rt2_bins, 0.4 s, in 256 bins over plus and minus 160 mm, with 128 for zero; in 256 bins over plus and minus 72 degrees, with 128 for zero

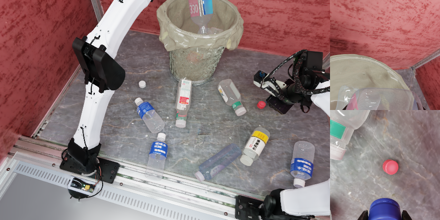R 359 -277 122, 43 3 -90, 79 -49 36, 31. L 563 62 376, 76 -54 -37, -30 -79 54, 59. Camera -120 2 701, 51 13 -85, 25 -97 0

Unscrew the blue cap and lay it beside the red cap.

0 137 97 102 126 151 126 210 134 114 86 146 129 122 165
